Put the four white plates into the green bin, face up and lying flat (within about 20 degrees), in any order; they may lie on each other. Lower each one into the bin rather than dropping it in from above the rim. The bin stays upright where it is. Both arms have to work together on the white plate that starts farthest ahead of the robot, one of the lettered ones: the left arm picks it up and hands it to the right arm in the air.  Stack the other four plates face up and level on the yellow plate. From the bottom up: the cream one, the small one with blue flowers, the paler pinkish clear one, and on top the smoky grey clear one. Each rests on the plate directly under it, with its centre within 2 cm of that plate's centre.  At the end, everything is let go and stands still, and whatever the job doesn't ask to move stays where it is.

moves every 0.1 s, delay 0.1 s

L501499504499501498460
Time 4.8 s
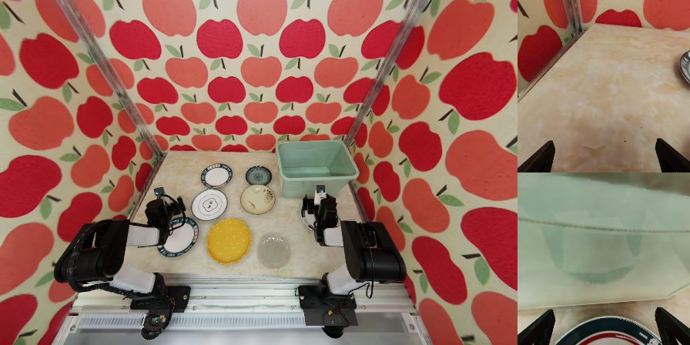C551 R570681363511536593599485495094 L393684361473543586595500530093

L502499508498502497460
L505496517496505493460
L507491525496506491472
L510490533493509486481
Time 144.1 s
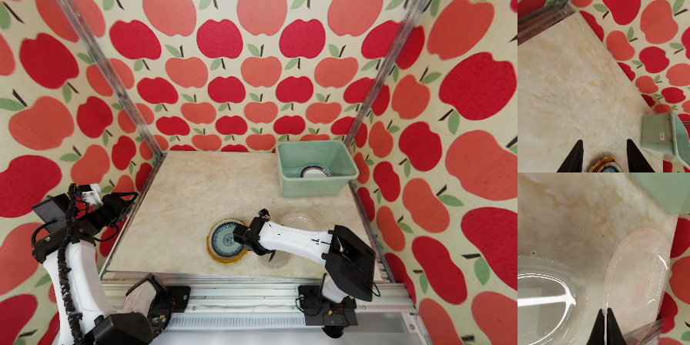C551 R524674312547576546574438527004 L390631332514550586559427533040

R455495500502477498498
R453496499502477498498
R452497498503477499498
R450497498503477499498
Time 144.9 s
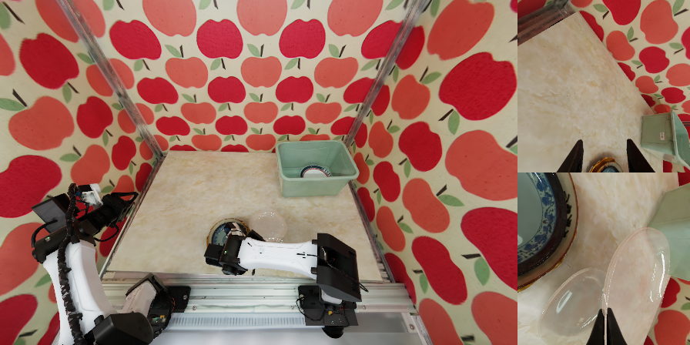C551 R498670307523574563551436558004 L390631332514550586559427533040

R446503493503477501498
R445508492503477501498
R444511491502478502498
R447519490501480502498
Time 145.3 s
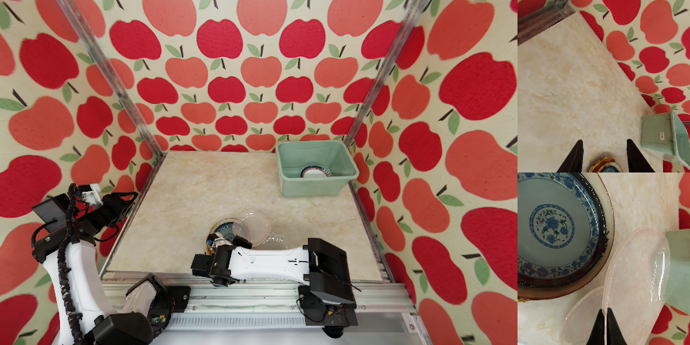C551 R483672304508574567532435568004 L390631332514550586559427533040

R452522491501482503498
R460520493500486503498
R465519494500489504498
R470519495499491504498
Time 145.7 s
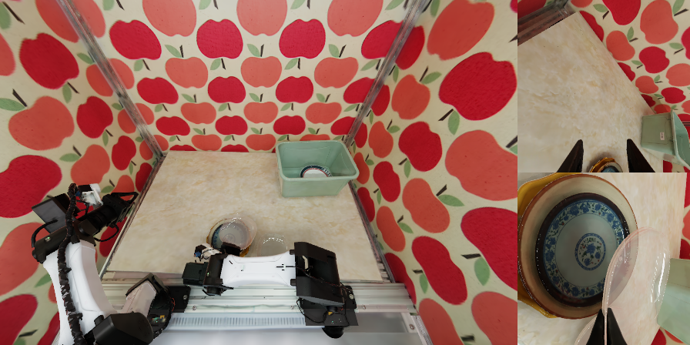C551 R475677302501574567521434572004 L390631332514550586559427533040

R473519494498492504498
R476517494498493504498
R480517494498494504498
R482518494498495504498
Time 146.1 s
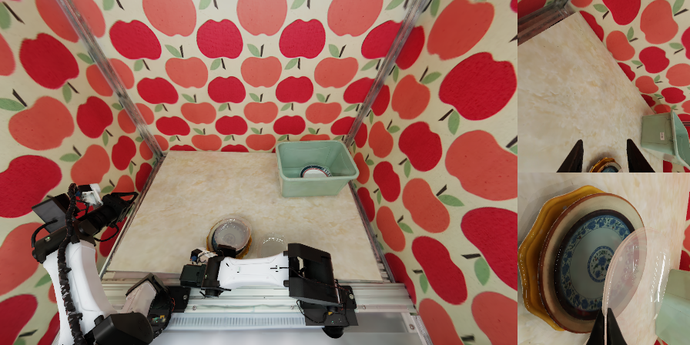C551 R472679302498574567517434573004 L390631332514550586559427533040

R484519494498496504498
R486521494497497503498
R488521495497498503498
R489521495497498503498
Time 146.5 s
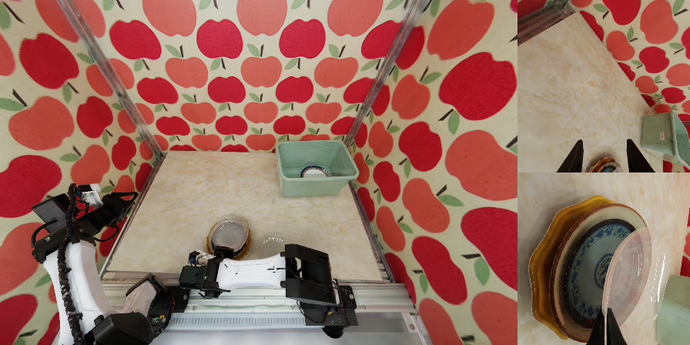C551 R470681301496574567515434574004 L390631332514550586559427533040

R491518495498498504498
R491516496498499504498
R491513496498499504498
R490511496498499504498
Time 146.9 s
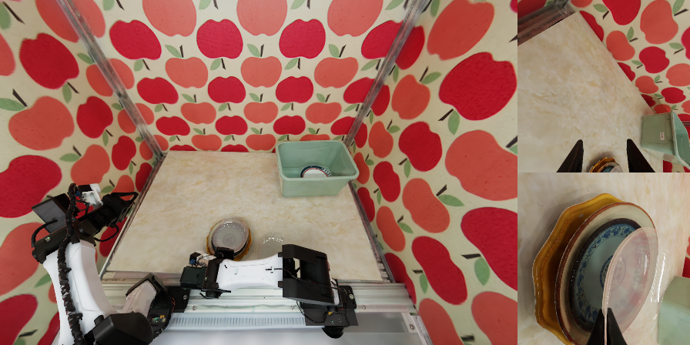C551 R470683301496574567515434574004 L390631332514550586559427533040

R490511496498499504498
R491511496498499504498
R492510496498499503498
R494507497
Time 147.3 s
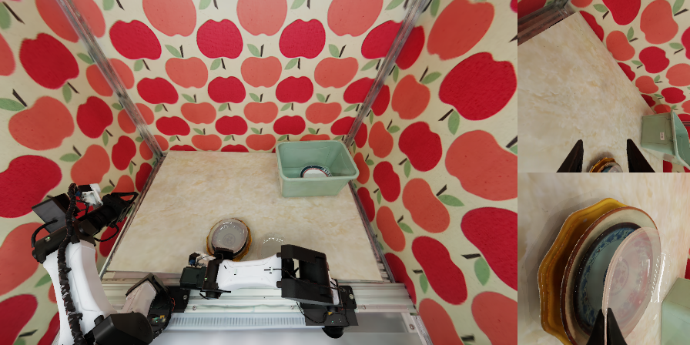C551 R469685300494575566516436575004 L390631332514550586559427533040

R496503499
R498500500
R499500500
hold
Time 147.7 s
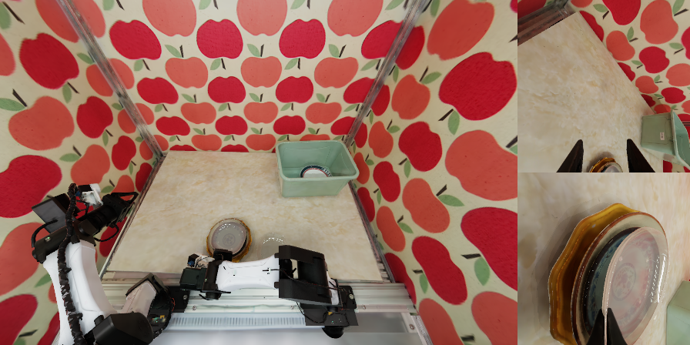C551 R468686300493576565516437576004 L390631332514550586559427533040

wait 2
R502501501
R502503501
R502505501
R501504501
R501502502500500500514
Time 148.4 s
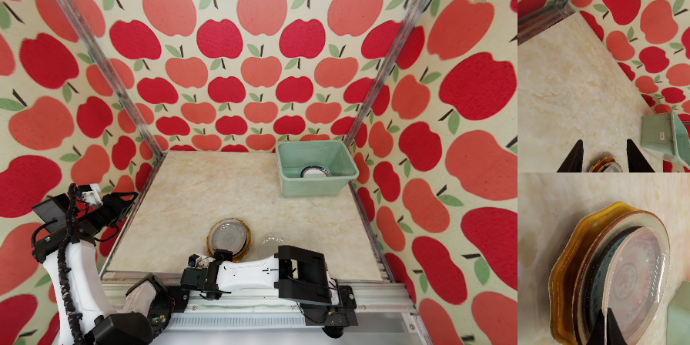C551 R468686300492576565516437576004 L390631332514550586559427533040

R502500504500500500512
R502498503500500499509
R502498500
R501494495
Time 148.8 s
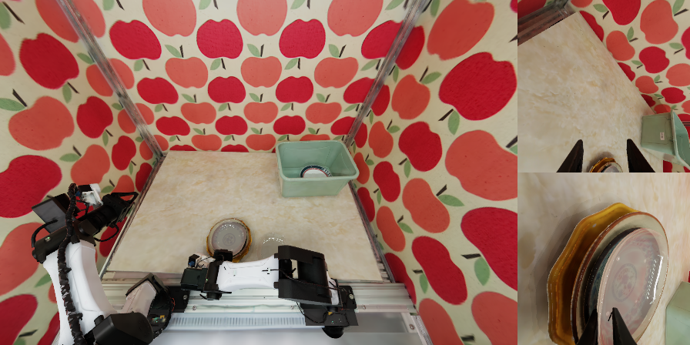C551 R468686300492575566515436575015 L390631332514550586559427533040

R501490493
R501484489
R499478484
R498469484499502503512
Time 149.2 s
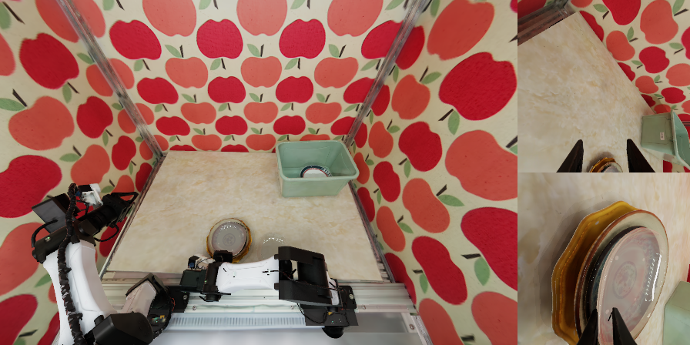C551 R468685298493575566513436575015 L390631332514550586559427533040

R499462486499502503512
R501468491499503503507
R503476495499503503500
R504482499499503503500
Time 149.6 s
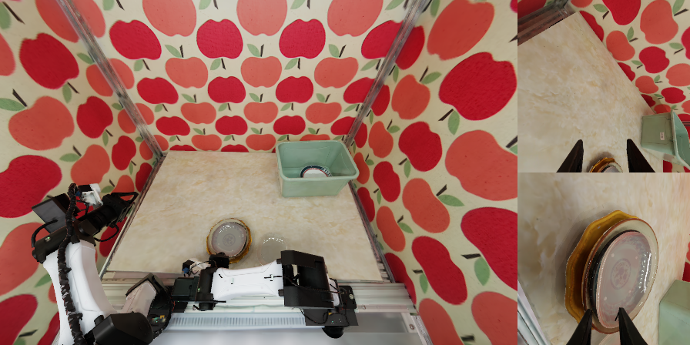C551 R467679294494575566513436575026 L390631332514550586559427533040

R503485500499503503500
R501485500499502504500
R499484500499502505500
R498485500500502505500
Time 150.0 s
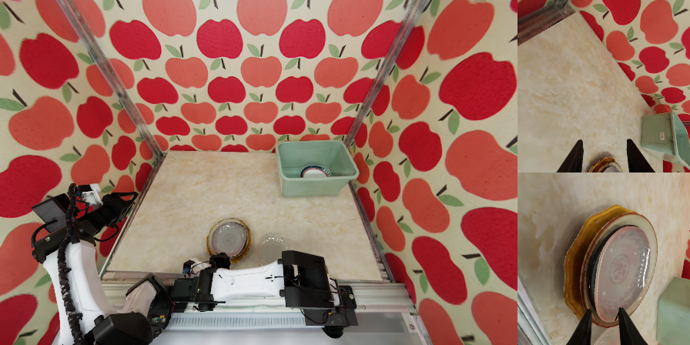C551 R468677294494575565514436575026 L390631332514550586559427533040

R498489500500501504500
R500496500
hold
R501503500
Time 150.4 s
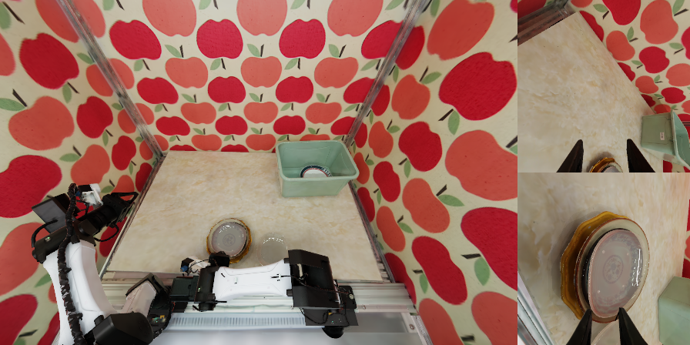C551 R467675294492575565517436575026 L390631332514550586559427533040

R501503500
R501503500
R501503500
R501503500
R501503500
R501503500
R501502500
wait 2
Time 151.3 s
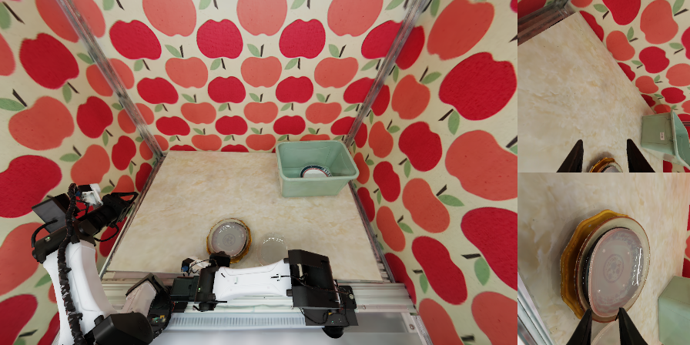C551 R468675294492575565517436575026 L390631332514550586559427533040

hold
R504499499
R507496498
R513493495500500499500
R517488492500500500500
R528489490500500499500
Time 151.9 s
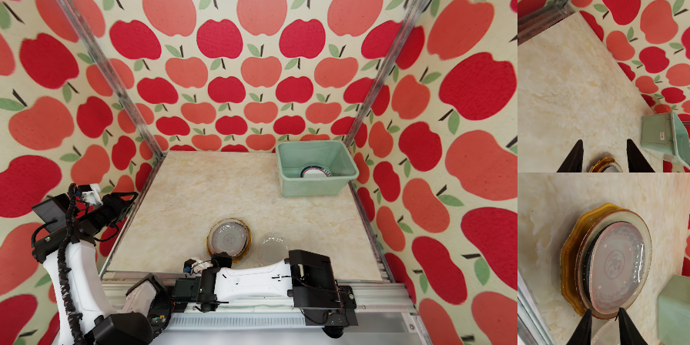C551 R471675293493575565515436575026 L390631332514550586559427533040

R538493489500501497500
R544499489500501496500
R545502490500502495500
R545505490500502496500
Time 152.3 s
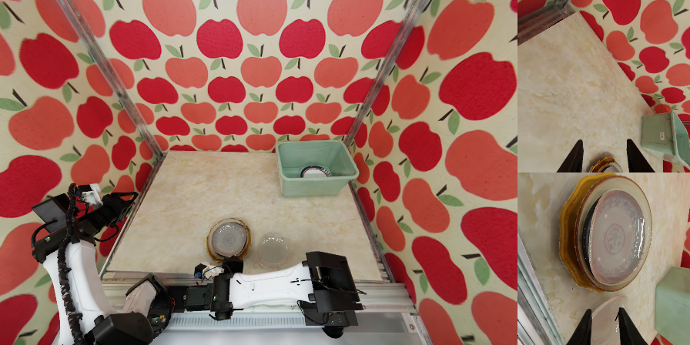C551 R483674289496576565512436576026 L390631332514550586559427533040

R544506491500503496500
R544507491500503496500
R544508491499503496500
R542509492499502496500
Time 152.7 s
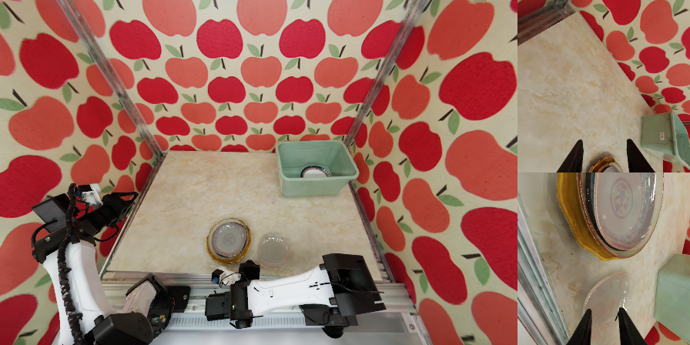C551 R497677286499575566510435575026 L390631332514550586559427533040

R538509492499502496500
R531508493499502496500
R525508494499502496500
R522508495499502497500
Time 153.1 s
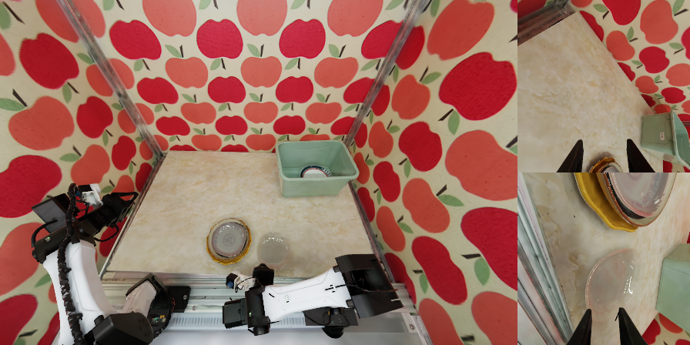C551 R508680284502576565508435575026 L390631332514550586559427533040

R519507496499502497500
R515504497499502497500
R512504497
R512504497
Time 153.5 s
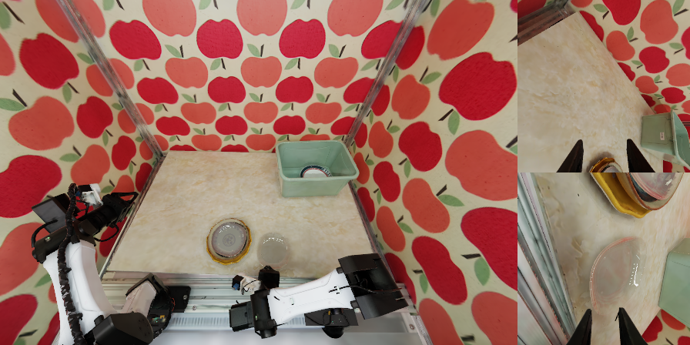C551 R511681283503576565508435576026 L390631332514550586559427533040

R513505497500501497500
R511504497
R510504498
R509504498
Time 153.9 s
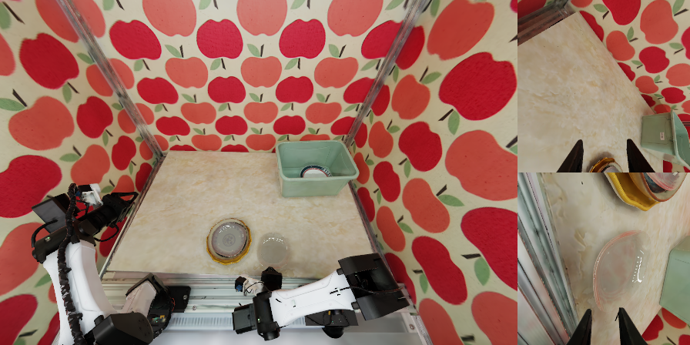C551 R513683282504576565507435576026 L390631332514550586559427533040

R508503498
R505501498
R504500499
R504500499
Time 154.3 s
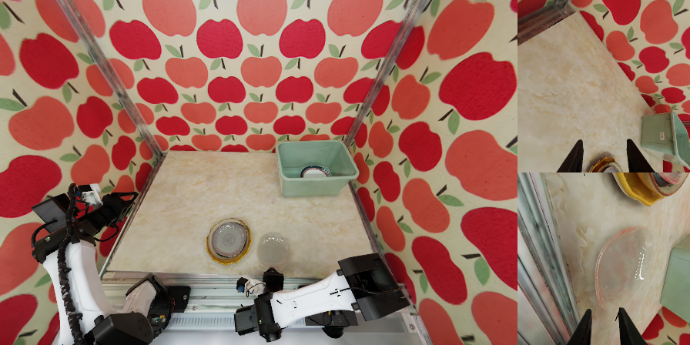C551 R514683282504576565507435576026 L390631332514550586559427533040

R504500499
R504500500
R504500500
R504500500
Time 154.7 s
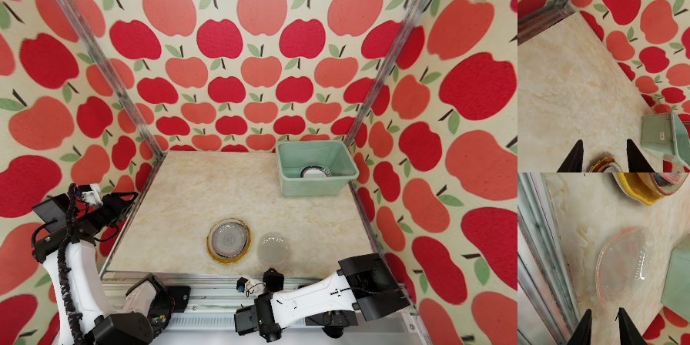C551 R514683282504576565508435576026 L390631332514550586559427533040

R503500500
R502500500
hold
hold
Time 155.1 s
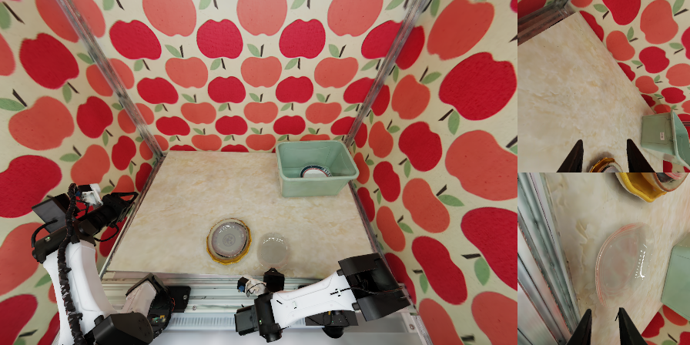C551 R515683282505576565508435576026 L390631332514550586559427533040

hold
hold
R501509503
R501518506
R501524510
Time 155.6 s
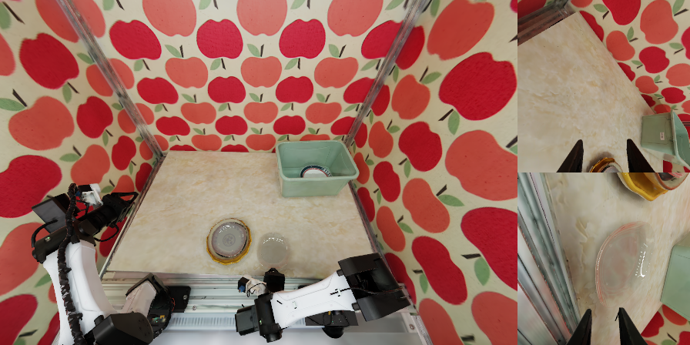C551 R516685282506576565507435576026 L390631332514550586559427533040

R497525511
R494520512
R492516513
R491511513
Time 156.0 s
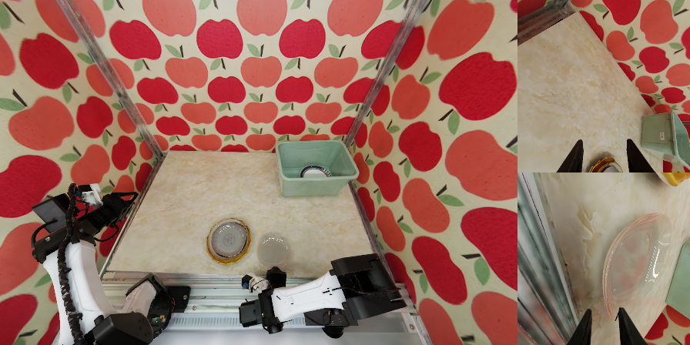C551 R518691285507577564508436576026 L390631332514550586559427533040

R492509514
R492505512501497501500
R493503511502497501500
R493501509502497501500
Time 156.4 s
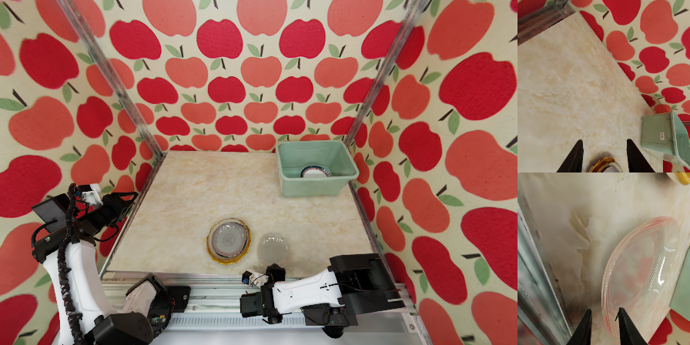C551 R518694288507577563507437577026 L390631332514550586559427533040

R494500508502498501500
R494499507502498501474
R495499506502499501474
R495499505503499501491
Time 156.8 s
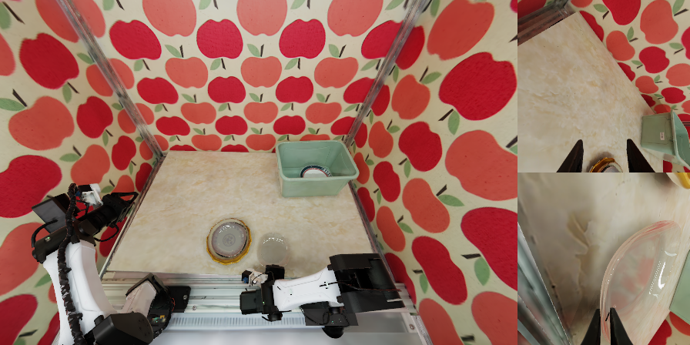C551 R517694289507578563506437577004 L390631332514550586559427533040

R496499505
R496499504
R497499504
R499492503
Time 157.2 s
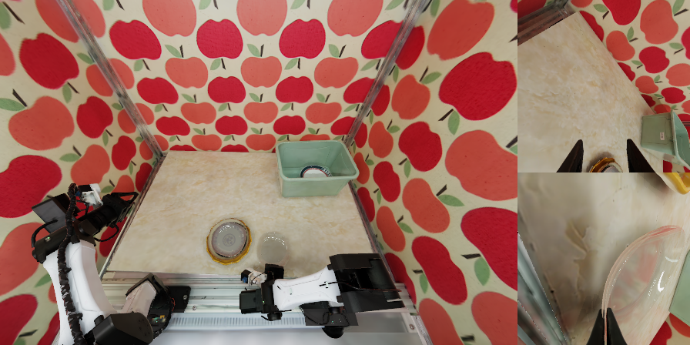C551 R516694289505577564507436577004 L390631332514550586559427533040

R500485501
R502474502
R503464503502501501498
R497460504
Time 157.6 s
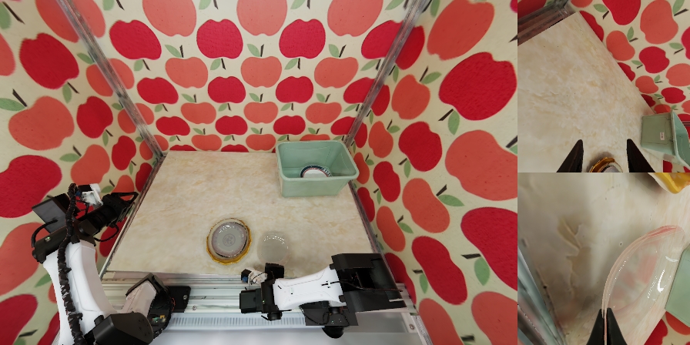C551 R516688290505576564508435576004 L390631332514550586559427533040

R494462506
R496474504
R500484503
R503491501
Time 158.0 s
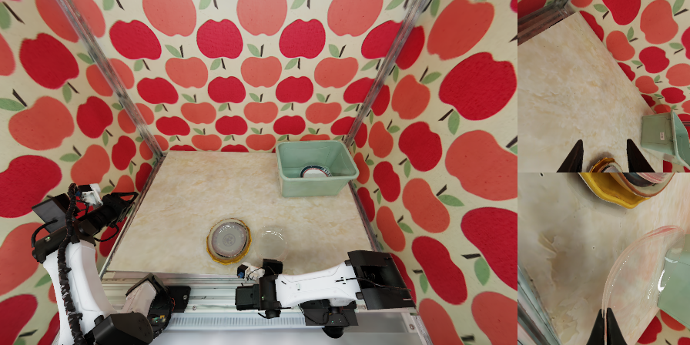C551 R514682291505576565509435575004 L390631332514550586559427533040

R502493500
R500493500
R500493500
R499494500
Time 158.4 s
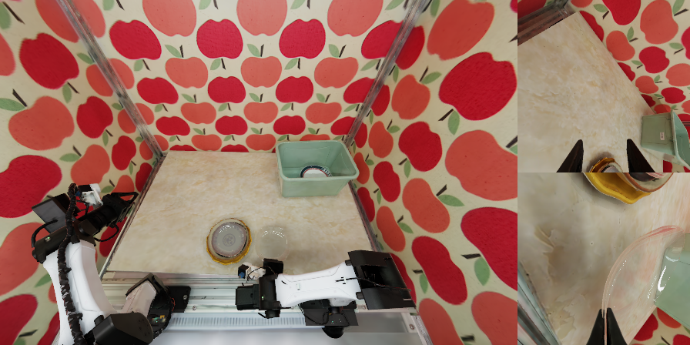C551 R515681291506575565507434575004 L390631332514550586559427533040

R498495500
R499497500
hold
hold
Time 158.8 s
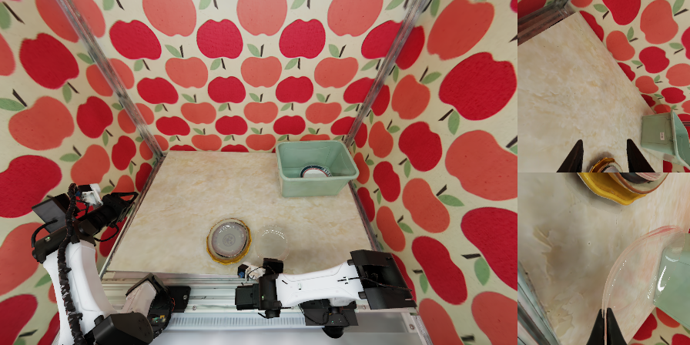C551 R515680291506575565507434575004 L390631332514550586559427533040

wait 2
R495498500501499500498
R491495501
R483490503
R478488504501498500498
R471487506
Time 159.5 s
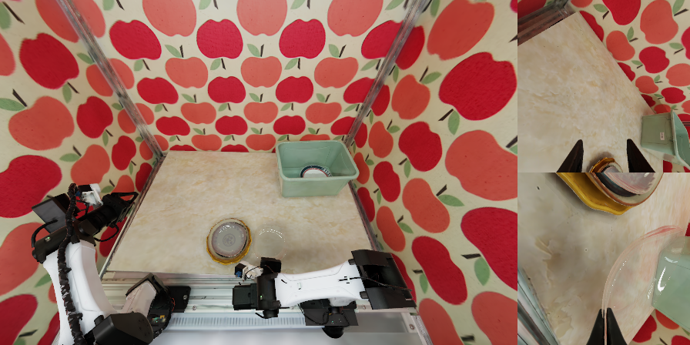C551 R509676292503575566509434575004 L390631332514550586559427533040

R467487508501497498498
R462490509500497498498
R460493509500496498498
R459498509500496497498
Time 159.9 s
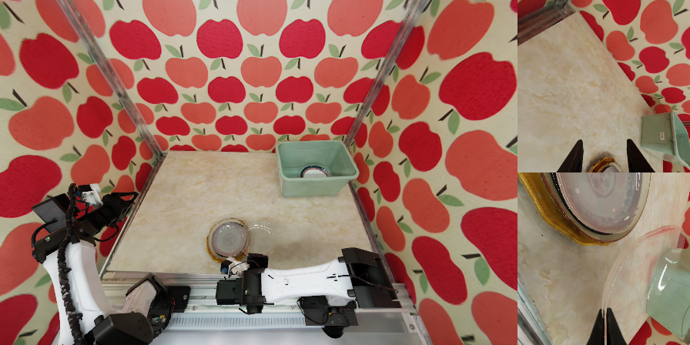C551 R498671294501575566508434575004 L390631332514550586559427533040

R457501508499496498498
R456505509499496498498
R455508509498496499498
R458516507498497499498
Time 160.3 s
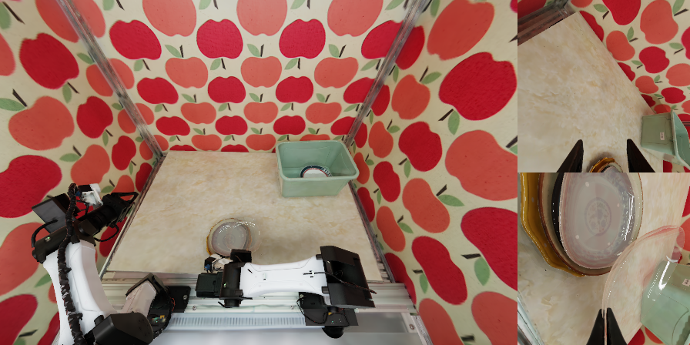C551 R485671297500575566504434575004 L390631332514550586559427533040

R464521505497497498498
R471523503497497498498
R477522502496498499498
R479520501496499500498
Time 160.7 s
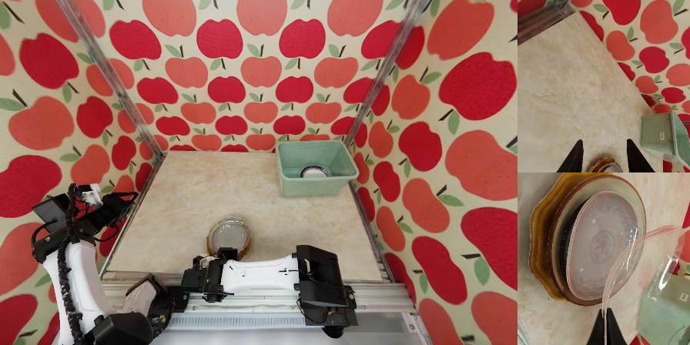C551 R476675299501575566500434575004 L390631332514550586559427533040

R481519500496499501498
R484518499496499501498
R488518498496499501498
R489518498496500501498
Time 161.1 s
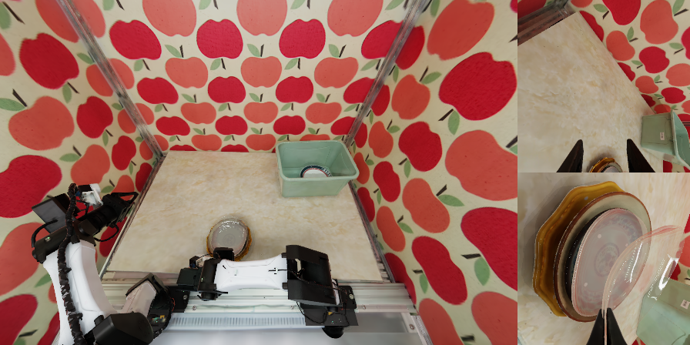C551 R473678300501575566499434575004 L390631332514550586559427533040

R489518498496500502498
R490518498495500502498
R492517498495500502498
R493517498496500501498
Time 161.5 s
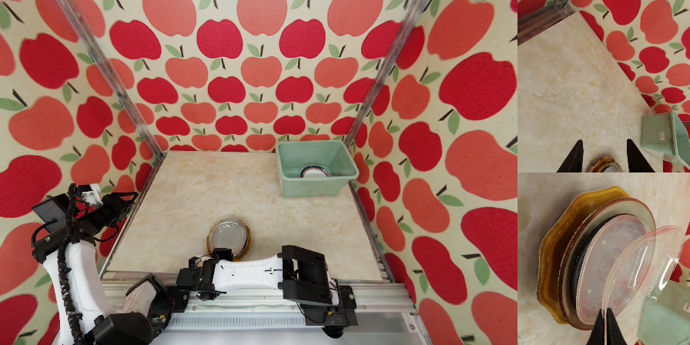C551 R471680300501575566499434575004 L390631332514550586559427533040

R494517497496500501498
R495516497496500500498
R496515497496500500498
R496514497496500500498
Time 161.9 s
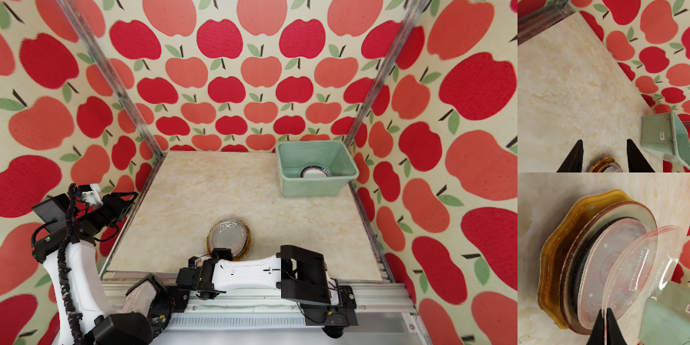C551 R471681300501576565499435576004 L390631332514550586559427533040

R496514497496500500498
R496513497496500500498
R497511497497500500498
R498506498
R499502499
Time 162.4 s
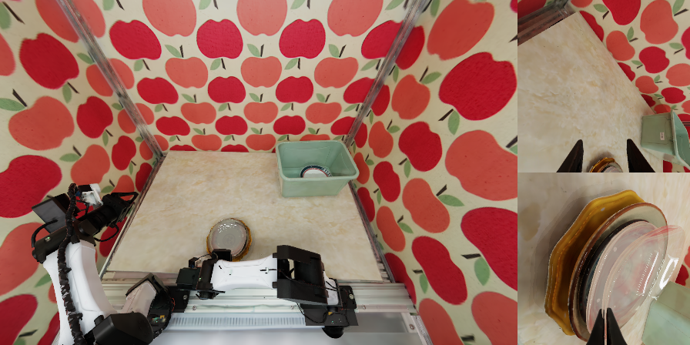C551 R470684299501577563499437577004 L390631332514550586559427533040

hold
hold
hold
hold
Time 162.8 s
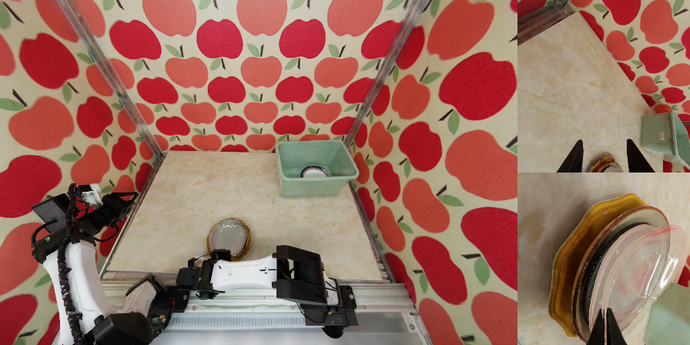C551 R470684299500578563500437578004 L390631332514550586559427533040

R502502501
R503505501
R503506501
R504507501
R503503502500500500514
R502501504500500500512
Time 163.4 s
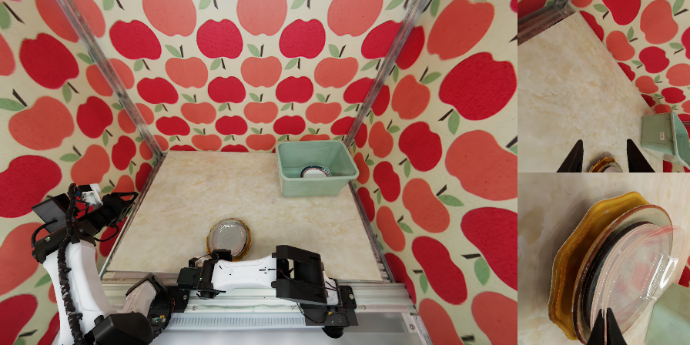C551 R470685300500578563500437578006 L390631332514550586559427533040

R503499502500500499509
R503498497
R503495492
R503491489
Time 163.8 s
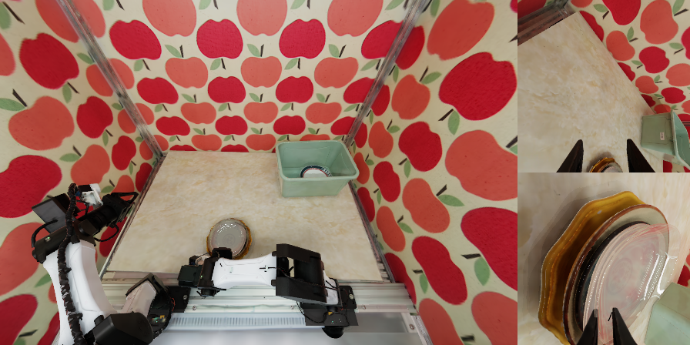C551 R470685301501577564501436577015 L390631332514550586559427533040

R503485486
R502479481
R501470480499499501512
R502463481499500502512
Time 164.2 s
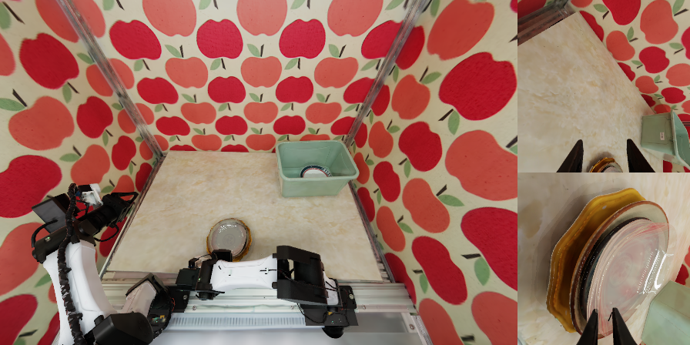C551 R470682298502577564497436577020 L390631332514550586559427533040

R504451476499501502506
R505442469499502503500
R506453474
R511470484
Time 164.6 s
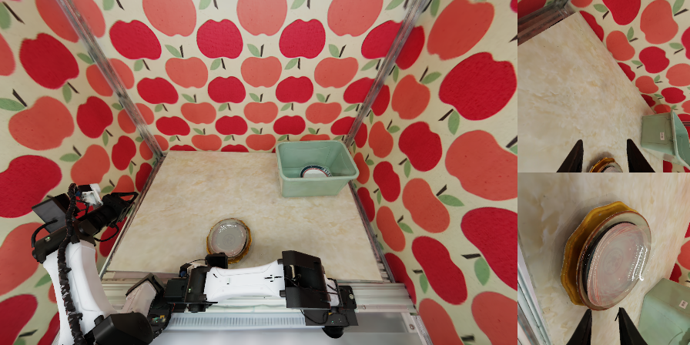C551 R468669290499577564498436577026 L390631332514550586559427533040

R515485495
R512490498
R508491498
R506491498
